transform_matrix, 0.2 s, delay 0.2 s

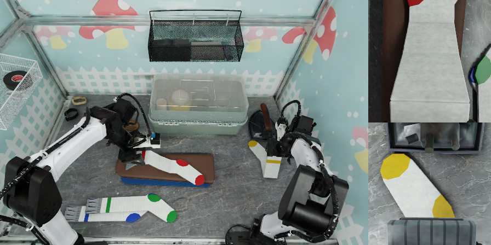R 315 -441 104, 46 -6 -89, -15 -99 -1, 57. L 284 84 156, -6 -41 -91, -100 5 5, 55. Camera -114 -30 871, 61 -6 -79, -7 -100 2
right matrix: 0.878 -0.145 0.457 0.315 -0.134 -0.989 -0.057 -0.441 0.460 -0.011 -0.888 0.104; gripper: 0.057
left matrix: -0.022 -0.998 -0.062 0.284 -0.910 0.046 -0.412 0.084 0.414 0.048 -0.909 0.156; gripper: 0.055

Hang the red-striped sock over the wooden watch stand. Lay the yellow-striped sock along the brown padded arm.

right matrix: 0.867 -0.126 0.482 0.315 -0.112 -0.992 -0.057 -0.441 0.485 -0.005 -0.875 0.115; gripper: 0.016
left matrix: -0.047 -0.998 -0.033 0.287 -0.902 0.057 -0.428 0.087 0.429 0.010 -0.903 0.170; gripper: 0.014
